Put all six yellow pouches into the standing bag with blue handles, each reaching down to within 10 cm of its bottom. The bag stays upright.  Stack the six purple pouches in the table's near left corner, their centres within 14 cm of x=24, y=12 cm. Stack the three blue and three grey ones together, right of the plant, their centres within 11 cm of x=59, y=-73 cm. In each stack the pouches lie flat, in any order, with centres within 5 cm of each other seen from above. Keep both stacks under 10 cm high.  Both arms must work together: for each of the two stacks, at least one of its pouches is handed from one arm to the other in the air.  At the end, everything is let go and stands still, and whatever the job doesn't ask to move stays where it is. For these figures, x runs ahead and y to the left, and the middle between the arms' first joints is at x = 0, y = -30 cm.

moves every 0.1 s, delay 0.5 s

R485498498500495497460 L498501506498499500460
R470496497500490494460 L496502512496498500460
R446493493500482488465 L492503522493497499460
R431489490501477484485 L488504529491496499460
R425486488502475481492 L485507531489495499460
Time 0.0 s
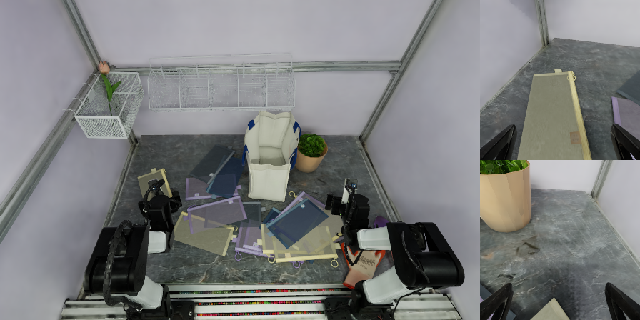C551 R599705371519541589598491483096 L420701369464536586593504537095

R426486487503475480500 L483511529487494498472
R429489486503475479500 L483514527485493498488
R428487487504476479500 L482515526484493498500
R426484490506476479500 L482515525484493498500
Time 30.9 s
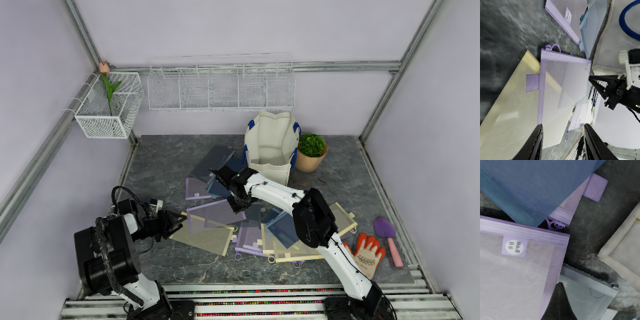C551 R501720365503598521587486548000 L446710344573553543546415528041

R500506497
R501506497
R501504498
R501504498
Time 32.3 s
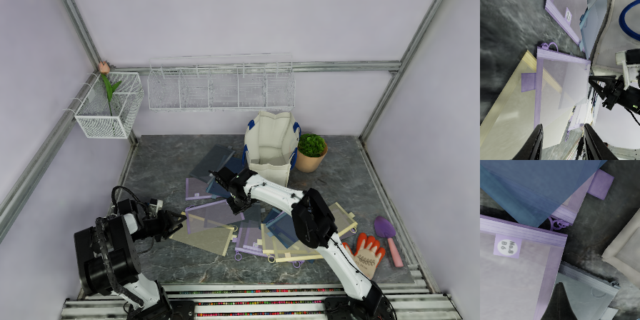C551 R501720364504598521587486548000 L446710344573553543546415528041

R500491501
R500492501
R500494501
R500495501
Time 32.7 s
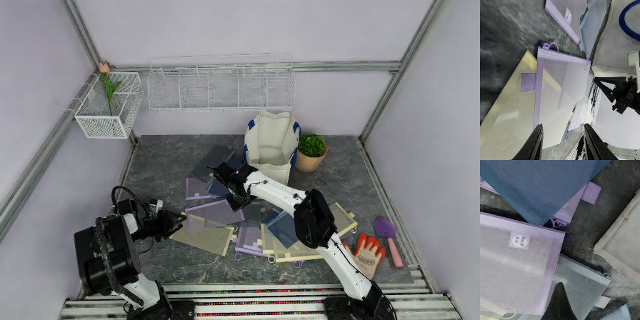C551 R500715364504598521587486548000 L446710344573553543546415528041

R500495501
R499495502
R499495502
R499495502
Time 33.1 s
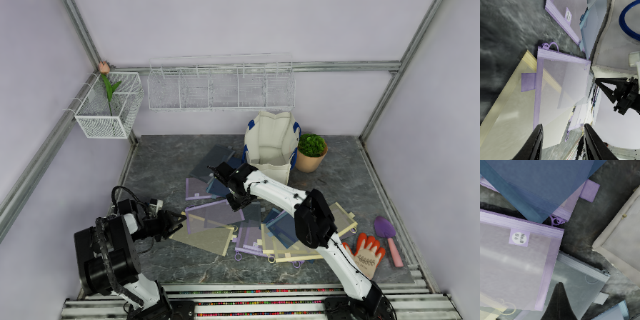C551 R500714364504598521587486548000 L446710344573553543546415528041

R500496501
R500497501
R500497501
R500497501
R500498501
R500498501
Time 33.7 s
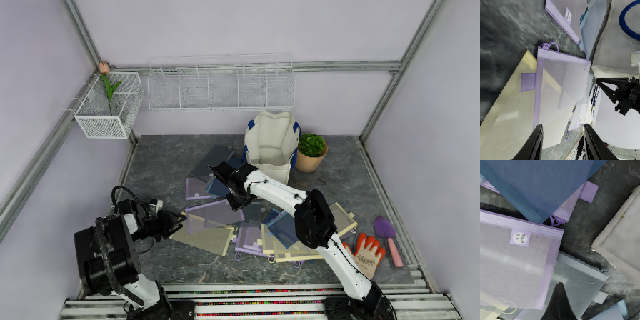C551 R500713364504598521587486548000 L446710344573553543546415528041

R500498501
R500498501
R500498501
R500498500
R500498500
R500498500
R497506499499499499500
R493514498
R493517498498499498500
R496524496497499496500
R498527494496499495500
R501530493496499495500
R501528493496499495500
R501526493496499495500
R501526493496499495500
R501527493496499495500
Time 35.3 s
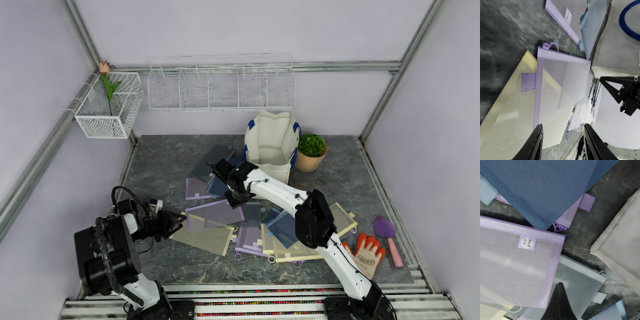C551 R498711366501597523587487548000 L446710344573553543546415528041

R501525494496499495500
R501518496497499497500
R501510498
R500505500500500500500
